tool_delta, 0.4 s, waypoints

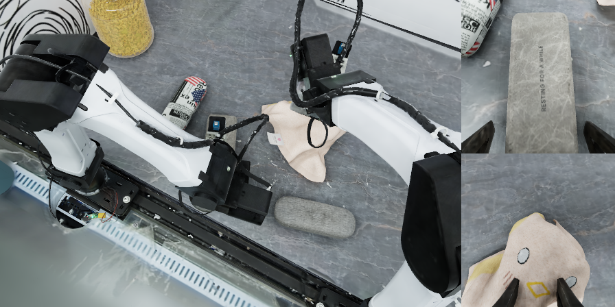R 195 620 407, 25 82 51, 91 -3 -41, 37. L -27 678 280, 4 82 57, 100 2 -9, 93. Camera 713, 1 91 42, 100 -1 0

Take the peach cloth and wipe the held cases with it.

R487499518503499499499 L494501515499502500500
